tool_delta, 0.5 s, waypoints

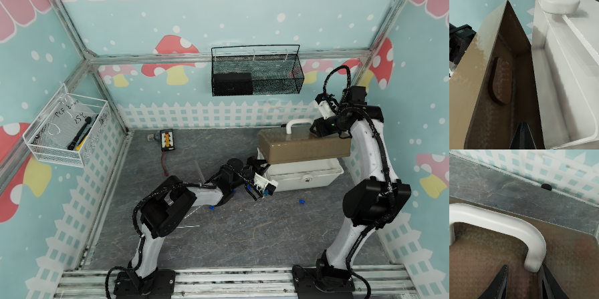R 353 609 589, -22 79 57, 94 0 35, 29. L 171 697 489, 85 5 52, -4 100 -3, 0. Camera 884, 0 78 62, 100 1 0

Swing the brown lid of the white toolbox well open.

R461493424482517519501 L495486502501499501500
